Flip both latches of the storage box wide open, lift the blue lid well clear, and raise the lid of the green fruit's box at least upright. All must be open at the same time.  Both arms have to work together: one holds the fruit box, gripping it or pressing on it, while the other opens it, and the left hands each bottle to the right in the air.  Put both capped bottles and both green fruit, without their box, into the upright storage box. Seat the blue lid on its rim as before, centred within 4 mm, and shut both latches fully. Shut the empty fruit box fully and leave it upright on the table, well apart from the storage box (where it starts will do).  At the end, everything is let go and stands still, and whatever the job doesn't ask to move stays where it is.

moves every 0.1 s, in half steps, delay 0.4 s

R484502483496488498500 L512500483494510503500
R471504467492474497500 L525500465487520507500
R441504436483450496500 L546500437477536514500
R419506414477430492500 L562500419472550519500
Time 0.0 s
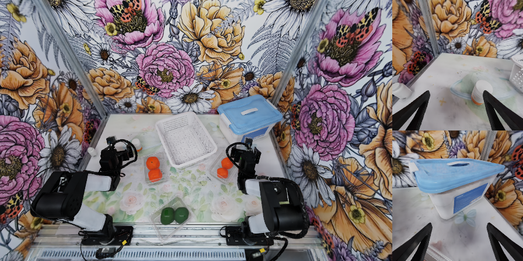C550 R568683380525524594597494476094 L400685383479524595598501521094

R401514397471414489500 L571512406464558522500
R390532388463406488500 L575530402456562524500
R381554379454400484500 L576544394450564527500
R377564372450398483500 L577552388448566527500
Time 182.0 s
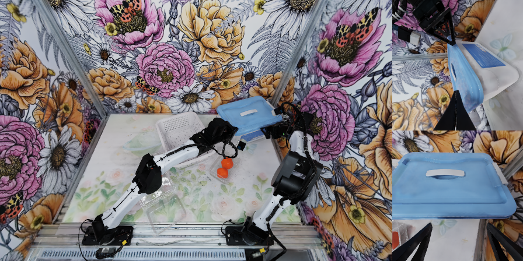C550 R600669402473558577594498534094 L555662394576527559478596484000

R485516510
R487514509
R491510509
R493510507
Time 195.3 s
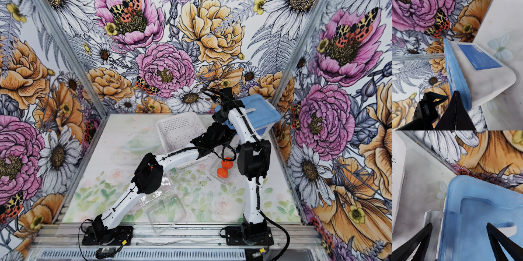C550 R543669424509579561579457544093 L555668394577524559480597486000

R475510515511498507500 L500522500
R475510515509498507500 L500522500
R473512515507498507500 L500522500
R475512515507498507500 L500522500
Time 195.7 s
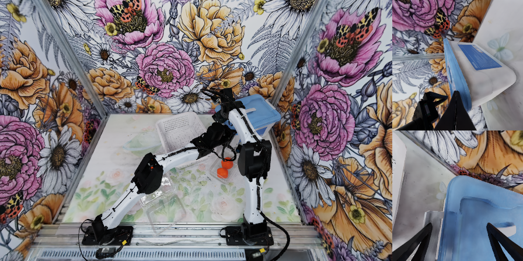C550 R543669424508578562579457543093 L555668394577524559480597486000

R475512515507498507500 L500522500
R473512515507498507500 L500522500
R473512515507498507500 L500522500
R475512515507498507500 L500522500
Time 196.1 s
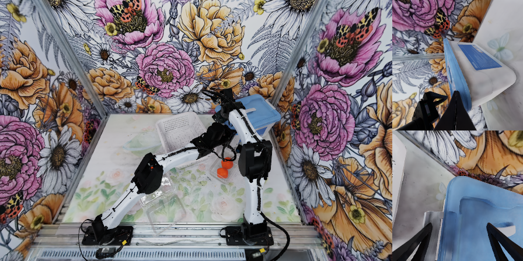C550 R543669424508577564579456542093 L555668394577524559480597486000

R473512515507498507500 L500522500
R475512515507498507500 L498522500
R475512515507498507500 L500522500
R475512515507498507500 L500522500
R475510513507498507500 L500522500
R473510513507498507500 L500522500
R487490507502498504500 L500522500
R500470502500500500500 L500522500
R498450504 L500522500
R496430504 L500522500
R470434503509496509500 L500522500
R448436503518492514500 L498522500496500504500
R444438508524492516500 L500524500496500504500
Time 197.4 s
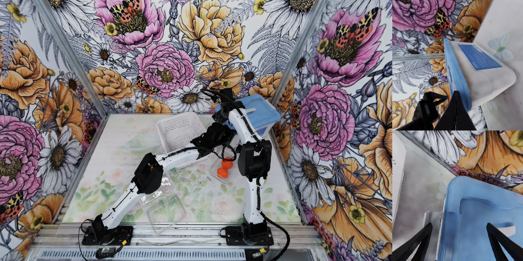C550 R543669424509579561579457544093 L555667394577524559480597486000

R445436510524492518500 L500522500
R447436509524492516500 L500522500
R447450511522492516500 L500522500
R449462513522492516500 L500522500
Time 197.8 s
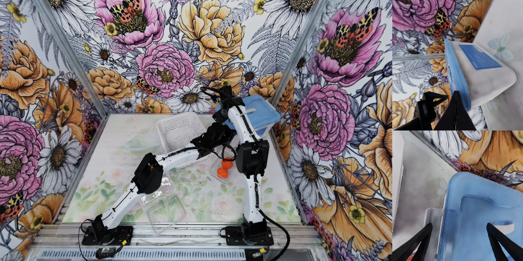C550 R544669423511581557578458546093 L555667394577524559480597486000

R449462511522492516500 L500522500
R449472513520492516500 L498522500
R451482513518492516500 L500522500
R451488513518492516500 L500522500
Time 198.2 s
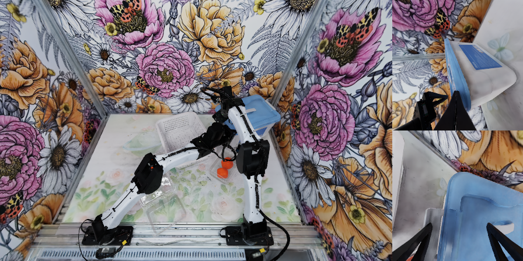C550 R544669423511581558578458545093 L555668394577524559480597486000

R451490513516492517500 L500522500
R451496515514492515500 L500522500
R451502515512492515500 L500522500
R453508515510492515500 L500522500
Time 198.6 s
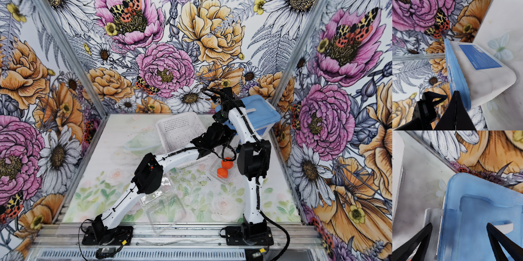C550 R544669424510579561579456544093 L555668394577524559480597486000

R453514515510492515500 L500522500
R453516515508492515500 L500522500
R453516515508492515500 L500520500
R453516513505492514500 L500522500
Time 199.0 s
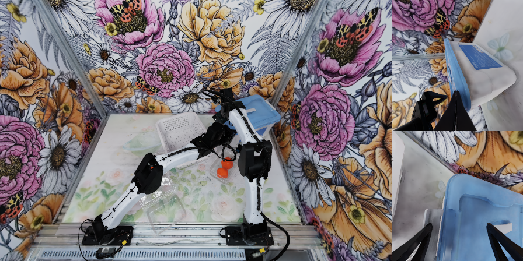C550 R544669424510577562579455543093 L555668394577524559480597486000

R453516513505492514500 L498522500
R453516513505492514500 L500522500
R453516513505492514500 L500522500
R453516513505492514500 L500522500
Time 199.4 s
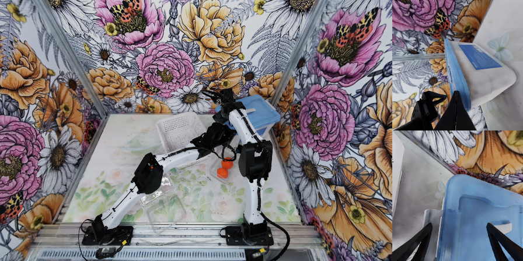C550 R544668424510577563579455542093 L555668394577524559480597486000

R453516513505492514500 L500520500
R453516513505492514500 L500522500
R453516513505492514500 L500522500
R453516513505492514500 L498522500
R453516513505492514500 L498520500
R453516513505492514500 L500522500
R453516513505492514500 L500522500
R500500500500500500500 L500520500
L500522500
L500522500
R496500502 L500522500
R494500503 L500522500
R496488504 L500522500
R499476506 L500522500
R497462508503498506500 L500522500
R495450511505496510500 L498522500
R491436513510494515500 L498522500
R490420517514494523500 L500522500
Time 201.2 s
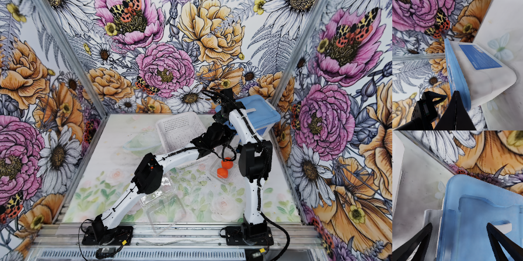C550 R544668424510577563579455543093 L555667394577524559480597486000

R490420519520494520500 L500522498
R488418523524496518500 L500522498496500504500
R486416525529498513500 L500522500496500504500
R487414527529498511500 L498522500496500504500
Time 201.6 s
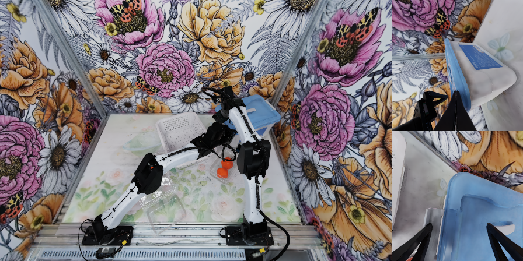C550 R544669423508581557579459546093 L555667394577524559480597486000

R485414530531498511500 L498522500496500504500
R485414532531498511500 L500522500496500504500
R487420531531498509500 L500522500496500504500
R491424529529500507500 L500522500496500504500
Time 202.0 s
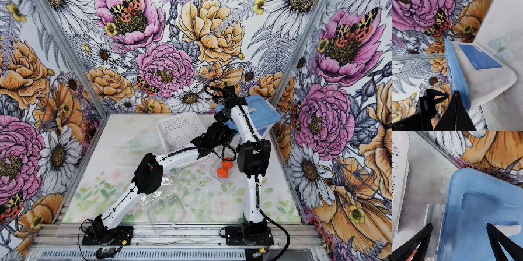C550 R545670422505584554579464549093 L555667394577524559480597486000

R496436524525502506500 L500522500496500504500
R498442518522502504500 L500522500496500504500
R501454512516502502500 L500522500496500504500
R501472506510502503500 L500522500496500504500
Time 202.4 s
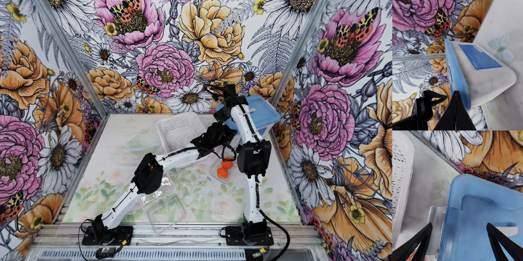C550 R543666424502582557580464549093 L555667394577524559480597486000

R502496502 L500522500496500504500
R500512502 L500522500496500504500
R500518498 L500522500496500504500
R500518498 L500522500496500504500
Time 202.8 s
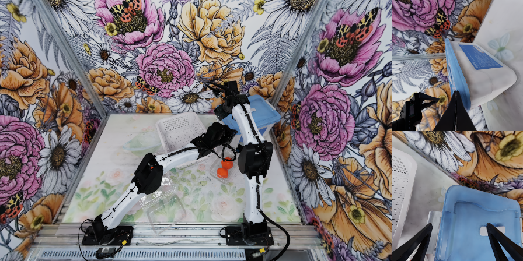C550 R543658426500576566581461545093 L555667394577524559480597486000

R502518498 L500522500496500504500
R502518498 L500522500496500504500
R500518498 L500522500496500504500
R500514498 L500522500496500504500
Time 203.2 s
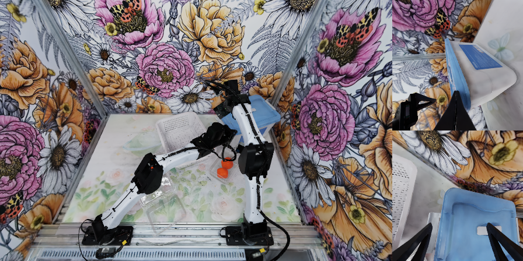C550 R543657426500575566581461544093 L555667394577524559480597486000

R500508500 L500522500496500504500
R500508500 L500524500496500504500
R486512497 L500522500496500504500
R457524494498500498500 L500522500496500504500
R449528491 L500522500496500504500
